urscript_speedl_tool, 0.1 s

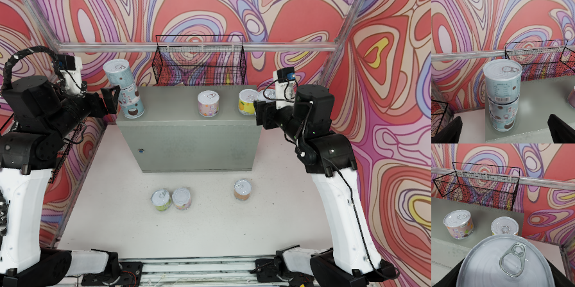R 149 391 469, -25 27 93, 97 0 26, 74. L -317 350 478, 15 16 97, 99 0 -15, 93. Camera 880, -1 78 63, 100 1 0

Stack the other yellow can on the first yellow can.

speedl(in_tool([0.065, 0.004, 0.129, -0.01, 0.26, -0.01]), a=5) # right
rq_move(95) # right
speedl(in_tool([0.000, 0.000, 0.000, 0.00, 0.00, 0.00]), a=5) # left
rq_move(1) # left
